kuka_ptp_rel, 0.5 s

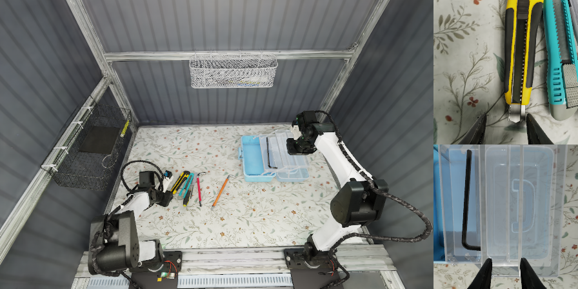R joints 2 98 92 -62 2 4, 394 -290 190, 37 -1 -93, -3 -100 0, 28. L joints 8 77 30 -19 14 28, 273 303 18, 42 -19 -89, -39 -92 1, 41. Camera -122 54 884, 63 0 -77, -2 -100 -2

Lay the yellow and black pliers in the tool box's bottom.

R: GRIP(28.9)
L: PTP_REL {A1 -1.75, A2 2.20, A3 1.49, A4 1.39, A5 -0.52, A6 -1.61}
L: GRIP(40.4)
